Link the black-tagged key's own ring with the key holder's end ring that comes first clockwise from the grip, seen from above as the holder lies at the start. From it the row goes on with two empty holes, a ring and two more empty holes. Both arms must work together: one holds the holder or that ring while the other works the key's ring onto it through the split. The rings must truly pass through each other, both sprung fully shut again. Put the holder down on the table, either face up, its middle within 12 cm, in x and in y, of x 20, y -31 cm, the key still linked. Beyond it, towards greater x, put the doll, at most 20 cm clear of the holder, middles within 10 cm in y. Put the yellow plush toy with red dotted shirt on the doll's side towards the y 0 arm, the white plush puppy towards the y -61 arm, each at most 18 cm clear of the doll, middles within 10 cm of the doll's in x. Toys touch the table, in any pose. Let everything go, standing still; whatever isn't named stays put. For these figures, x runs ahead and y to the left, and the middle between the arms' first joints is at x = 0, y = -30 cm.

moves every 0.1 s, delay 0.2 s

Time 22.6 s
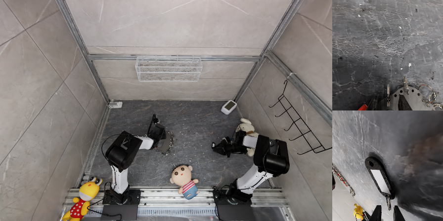C551 R582720347431569522549567444015 L491719381519570569596473501024

hold
R501500501 L499500500
R501500502 L499500501
R501500502500500500495 L499500501500500501495
R501500502500500500495 L499499501500500501495
R501500502500500500494 L499500500500500501489
R501500502500500500495 L499500500500500500490
R501500502500500500495 L498500500500500500492
R501500502 L498500500500500500494
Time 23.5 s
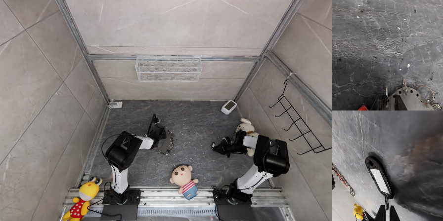C551 R582720347431569522549567444002 L491718381519570569596473501010

R502500503 L499500500500500500495
R502500502 L499500500
R501500501500500499505
hold
hold
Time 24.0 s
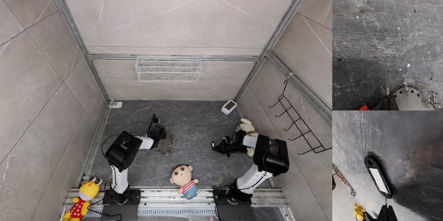C551 R582720347431569522548567444002 L491718381519570569596473500002

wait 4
R502494500 L501483493499503504500
R502488500 L503466486499507509500
R503482500 L506450480499511512500
R502477499 L508437480500513514500
R501475498501499499500 L510437477500515514500
R500476497 L507444472498515516500
